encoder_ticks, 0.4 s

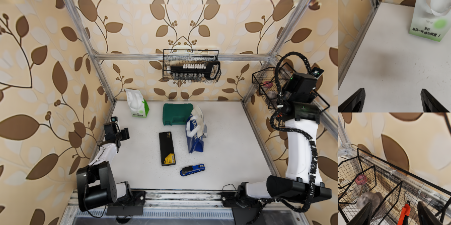R joints -13 80 104 -42 38 10, 342 -490 478, 59 -77 -24, -79 -61 3, 63. L joints 14 76 37 -3 3 2, 353 394 121, 73 15 -67, 20 -98 0, 80. Camera -117 71 888, 64 1 -77, 1 -100 -1
1898,2962,3233,1574,2486,2164,63,2210,2910,2467,2014,2080,2071,80

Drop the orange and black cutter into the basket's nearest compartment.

2147,2907,3147,1539,2539,2228,76,2210,2910,2467,2014,2080,2071,80
